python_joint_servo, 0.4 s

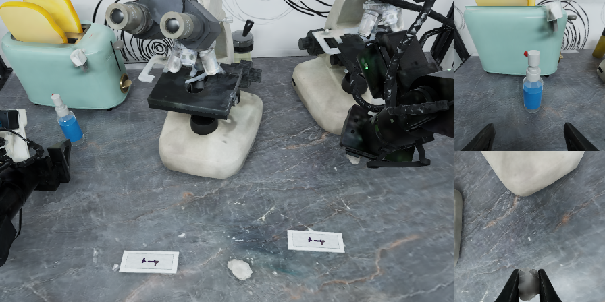R joints 16 82 53 -32 8 36, 333 -227 106, 51 0 -86, -31 -93 -19, 23. L joints 8 105 18 74 12 3, 393 327 76, 97 -7 -23, -7 -100 1, 72. Camera -59 3 553, 66 -1 -75, -4 -100 -2
right.servo_j([0.280, 1.425, 0.917, -0.560, 0.142, 0.629])
right.gripper.move(0.023)
left.servo_j([0.148, 1.837, 0.313, 1.287, 0.213, 0.056])
left.gripper.move(0.072)

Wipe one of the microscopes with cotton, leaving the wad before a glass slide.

right.servo_j([0.068, 1.267, 0.707, -0.053, 0.038, 0.429])
right.gripper.move(0.015)
